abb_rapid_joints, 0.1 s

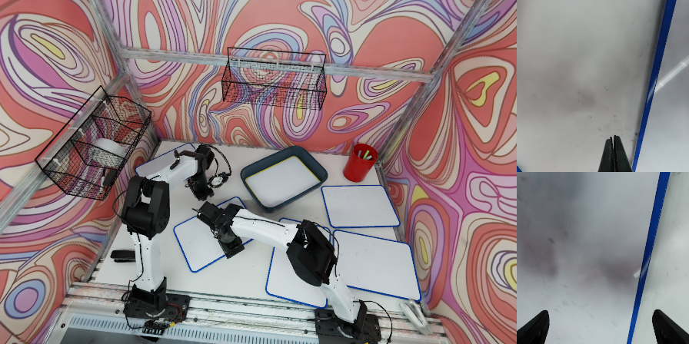R joints 64 128 105 -56 4 116, 220 115 45, 15 13 -98, -78 -60 -20, 90. L joints -11 118 91 -61 -3 42, 389 240 51, 3 4 -100, -78 -62 -5, 0. Camera -116 -9 881, 63 3 -78, 8 -100 3
T_ROB_R: MoveAbsJ [64.3,128.4,104.5,-56.3,4.2,115.6], vmax, fine, tool0;
T_ROB_R: g_MoveTo 89.6;
T_ROB_L: MoveAbsJ [-10.6,118.4,91.3,-61.5,-2.7,41.8], vmax, fine, tool0;
T_ROB_L: g_MoveTo 0.0;

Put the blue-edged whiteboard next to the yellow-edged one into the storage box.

T_ROB_R: MoveAbsJ [64.6,129.5,105.1,-58.0,4.0,116.5], vmax, fine, tool0;
T_ROB_R: g_MoveTo 90.4;
T_ROB_L: MoveAbsJ [-10.8,116.6,87.5,-61.3,-0.3,42.7], vmax, fine, tool0;
